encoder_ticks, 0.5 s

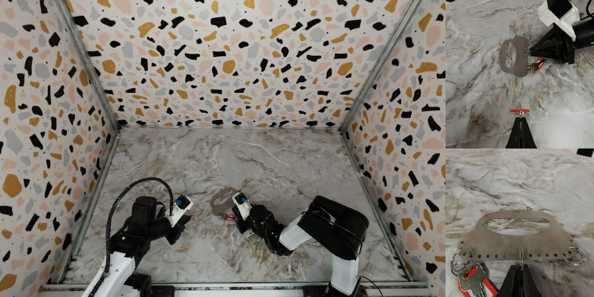R joints 49 112 31 53 10 4, 297 2 13, 69 55 -47, 63 -78 2, 9. L joints -12 43 22 -22 32 25, 214 172 112, 50 -64 -58, -78 -63 2, 2. Camera -115 75 875, 64 -2 -77, -1 -100 2
2611,3325,2396,2654,2162,2099,9,1912,2542,2294,1801,2408,2335,2

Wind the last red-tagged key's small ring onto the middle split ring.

2589,3230,2623,2000,2105,2132,10,1912,2542,2294,1801,2408,2335,0
